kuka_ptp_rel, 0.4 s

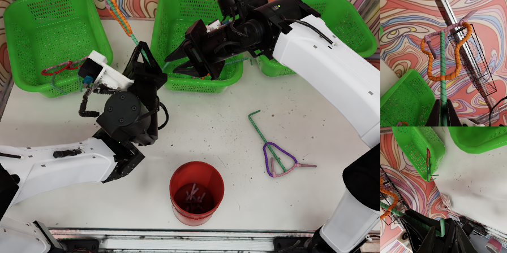R joints 32 108 105 -49 -36 72, 358 29 246, 12 77 -63, -41 -54 -73, 26. L joints -46 93 41 67 -47 -50, 378 97 266, 99 5 16, -12 -49 87, 7. Camera -16 15 690, 45 -3 -89, -1 -100 3

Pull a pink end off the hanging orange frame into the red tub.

R: PTP_REL {A1 -5.51, A2 -1.16, A3 3.69, A4 -4.04, A5 -6.68, A6 -8.58}
R: GRIP(26.4)
L: PTP_REL {A1 -2.92, A2 -4.07, A3 0.37, A4 -4.87, A5 2.74, A6 -4.46}
L: GRIP(4.6)
